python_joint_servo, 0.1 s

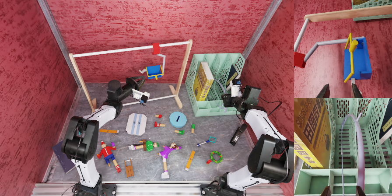R joints -17 89 66 -12 -19 -12, 450 -394 214, 83 5 -56, 6 -100 0, 29. L joints -14 103 66 43 33 93, 488 84 305, 67 -74 8, 14 3 -99, 29. Camera -119 73 890, 63 -1 -77, 0 -100 2
right.servo_j([-0.300, 1.555, 1.144, -0.214, -0.323, -0.202])
right.gripper.move(0.029)
left.servo_j([-0.243, 1.804, 1.157, 0.745, 0.574, 1.629])
left.gripper.move(0.029)

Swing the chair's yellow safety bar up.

right.gripper.move(0.030)
left.servo_j([-0.232, 1.891, 1.151, 0.943, 0.659, 1.671])
left.gripper.move(0.028)
